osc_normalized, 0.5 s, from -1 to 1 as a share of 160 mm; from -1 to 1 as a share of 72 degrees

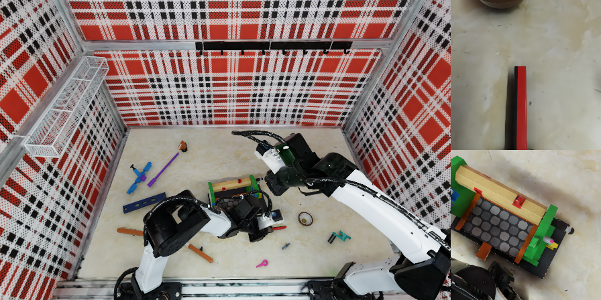R 273 -73 264, 44 37 -82, 64 -77 0, 0. L 211 -105 12, 9 -76 -65, -99 -11 0, 7. Camera -121 64 886, 64 -1 -77, -1 -100 0

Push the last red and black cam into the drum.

[0.189, 0.189, -0.117, 0.157, 0.164, 0.382, 1.00, -0.002, 0.205, 0.209, 0.111, 0.105, 0.212, 1.00]
